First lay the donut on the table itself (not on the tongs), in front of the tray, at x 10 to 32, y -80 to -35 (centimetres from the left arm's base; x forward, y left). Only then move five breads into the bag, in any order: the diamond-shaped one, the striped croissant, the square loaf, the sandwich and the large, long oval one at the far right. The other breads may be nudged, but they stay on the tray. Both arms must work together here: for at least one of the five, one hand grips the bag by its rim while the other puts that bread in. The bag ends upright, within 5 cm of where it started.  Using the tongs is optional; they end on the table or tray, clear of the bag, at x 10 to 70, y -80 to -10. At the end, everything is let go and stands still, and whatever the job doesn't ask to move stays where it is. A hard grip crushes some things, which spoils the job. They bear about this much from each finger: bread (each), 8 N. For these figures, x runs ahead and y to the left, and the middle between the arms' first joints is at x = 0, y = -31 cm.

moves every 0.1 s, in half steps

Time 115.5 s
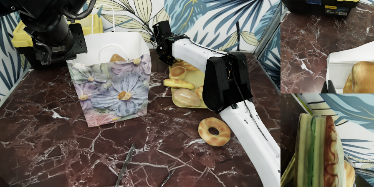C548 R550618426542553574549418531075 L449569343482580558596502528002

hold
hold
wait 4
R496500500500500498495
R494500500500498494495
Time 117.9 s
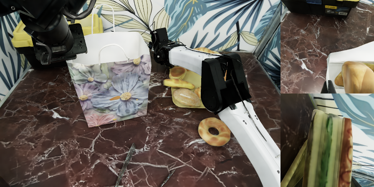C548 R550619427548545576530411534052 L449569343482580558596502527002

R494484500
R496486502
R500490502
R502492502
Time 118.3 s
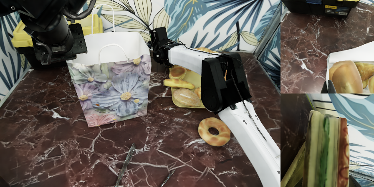C548 R549618426547544576530411534052 L449569343482580557596502527002

R502494502
R502496502
hold
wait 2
R502500502500500502495
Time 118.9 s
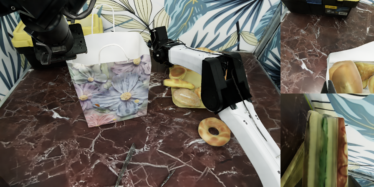C548 R549618427547544576530411533052 L449569343482580557596502527002

R502500502500500502495
hold
hold
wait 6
R498498502500500500504
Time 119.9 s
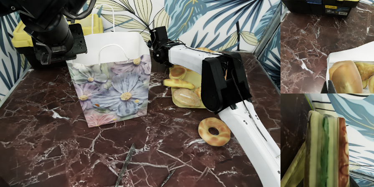C548 R548618427547545576530411534048 L449569343482580557596502527002

hold
hold
R502506500
R502512498
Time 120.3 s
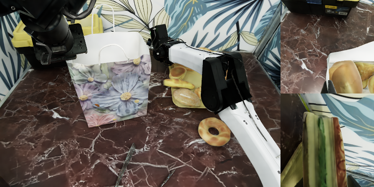C548 R548616427546544577531411533051 L449569343482580557596502527002

R502512498
R502512498498500498495
R502512498500500498495
R502510498500500498495
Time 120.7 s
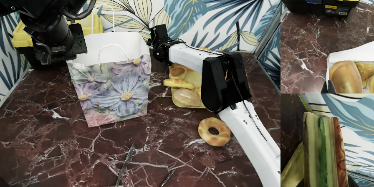C548 R548616427546544577531411533047 L449569343482580557596502527002

R502510498
R502508498
R502506496
R502506496
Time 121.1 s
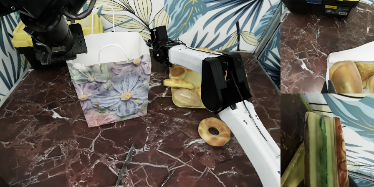C548 R548617427547543577531410532046 L449569343482580557596502527002

R502504498
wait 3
R498488496
R498478496
R496462492500498502500
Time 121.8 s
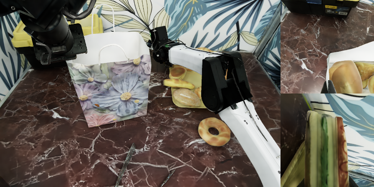C548 R548617427547544577530410533046 L449569343482580557596502527002

R495448488
R487430483504498504500
R479412481508496506500
R473410481510494506500
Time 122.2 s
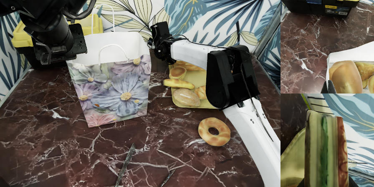C548 R549611423547545576529411536046 L449569343482580557596502527002

R469414481512494507500
R474436491510496506500
R482460499510498506500
R488476503508498506500
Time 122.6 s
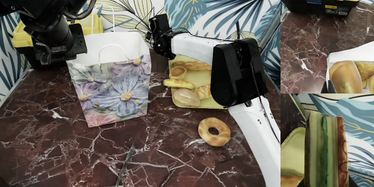C548 R546604422545544577529411534046 L449569343482580557596502527002

R490480502506500504500
R490478504508500504500
R490474504508500506500
R490474504508500506500
R490474504508500506500
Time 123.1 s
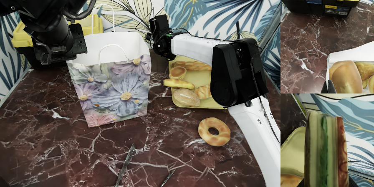C548 R546605421545545577529411535046 L449569343482580557596502527002

R492476504508500506500
R494476506508500504500
R496480506506500504500
R498484504
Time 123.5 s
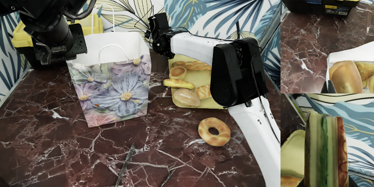C548 R545602422544543579530410532046 L449569343482580557596502527002

R500494502
hold
R502506500
R502506500
R502508500
R502506500
R502506500
R502508500
R502506500
R502506498
R502506498
R502506498
R502506500
R502496492498500506500 L500488502500502500498
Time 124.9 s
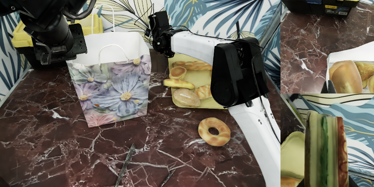C548 R545601422544543579531410531046 L449569343482580557596502527002

R503484484499498512500 L500476504500504502498
R507460470497500524500 L503460512498514504498
R510432459500500536500 L501446522500522508498
R515400443500502548500 L506436536502534510498
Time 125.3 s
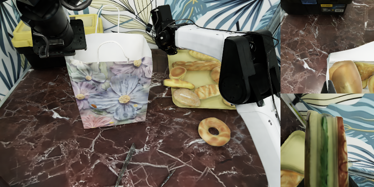C548 R544595418537548580541414532046 L451565343484582555598507517002

R519386429501502558500 L506430548507540512498
R526382417499504562500 L517426561509552518498
R528390411497506566500 L527426567509562522498
R521404401495506566500 L541428572511572528498
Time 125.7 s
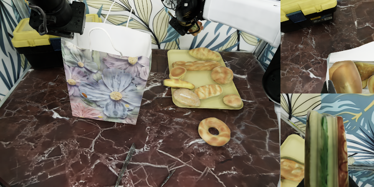C548 R548570406523552582566430526046 L454557352492582557598517490002

R515418395493504566500 L549428574515576531498
R507428388491502566500 L559430567520574537498
R503430386491502566500 L567430563524572539498
R494432380489500571500 L568436551530562539498
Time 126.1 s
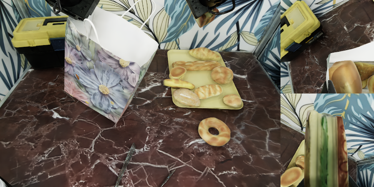C548 R550551389506554584586455523046 L463549363500579561583534455002

R486436377487498573500 L574442539532554539498
R472452371483496575500 L565456529534540534498
R460462368482492577500 L556458531539526528498
R436486371474488577500 L538464532539512520498
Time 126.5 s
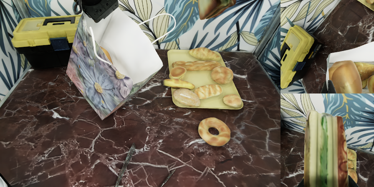C548 R548536369485551585597490523046 L475548364503576565560551438002

R418500374468482580500 L525472529537502514498
R389524385460476578500 L513464525532496507498
R375544392451472574500 L503464528530490503498
R374560410447472563500 L497466532528488499498
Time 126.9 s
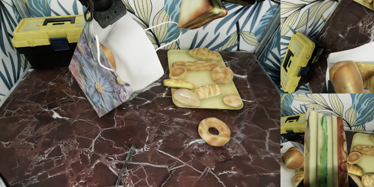C548 R532535350456551574590530532046 L479548364502573569553558438002

R376566424446472553500 L493466532526486497498
R393560441454478540500 L491466530524486497498
R410550454463482532500 L492466532524486497498
R432534469473488523500 L493468528522488495498
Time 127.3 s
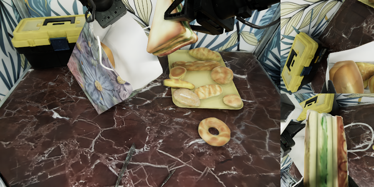C548 R516545338439556557578553532046 L479547365500570572553561441002

R451524482481490517500 L497470524518490493498
R468514493488494511500 L499472518514494493498
R478514499494496506500 L501476512510496494498
R482516501496496502500 L502482506508498494498
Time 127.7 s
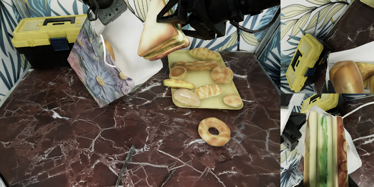C548 R512545336435554553575559530046 L478545367498566575555564446002

R486516501 L502488502504498496498
R486512501 L500490500
R486510501 L500494498
R488512503 L500494498
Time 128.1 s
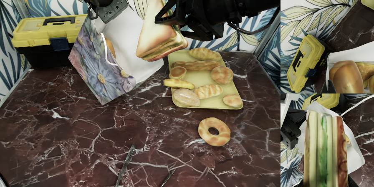C548 R511545336434554553574560531046 L478544368498564577556564448002

R492512502 L500498496
R494512504
R496512504 L498504496
R498508504 L498504496
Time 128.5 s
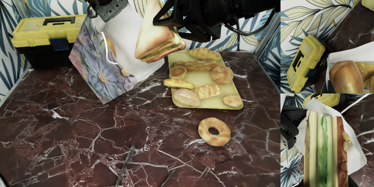C548 R511547336434555551574560531046 L478543368498564577557564448002

R500504502 L498504496
hold
hold
hold
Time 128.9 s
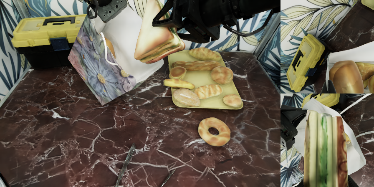C548 R510547337434555551574560531046 L478544367498565576557564448002

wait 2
R492512504496498498500
R482524509494496496500
R467544518488494493500
R455554522485492489500
R447556526485492489500
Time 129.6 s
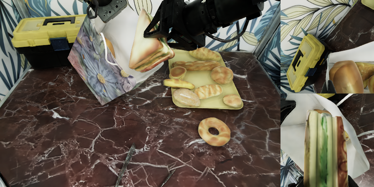C548 R505557339436562545576559528046 L478544367498565576557563448002

R447552526488492491500
R453548524490494490500
R455544524490494492500
R461534522494496494500
